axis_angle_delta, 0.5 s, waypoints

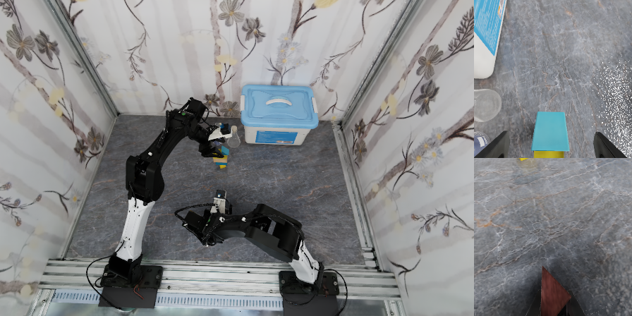R 256 13 16, 73 -13 -67, -16 -99 2, 19. L 470 24 141, -1 -69 -72, -100 1 1, 73. Camera -112 -39 974, 54 0 -84, 3 -100 2

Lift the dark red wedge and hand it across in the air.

right position: 0.2 -0.1 6.0; rotation: 0.41 0.10 0.90 26.7; gripper: 0.7
left position: -0.5 3.3 3.2; rotation: -0.60 0.44 0.67 0.8; gripper: 7.4
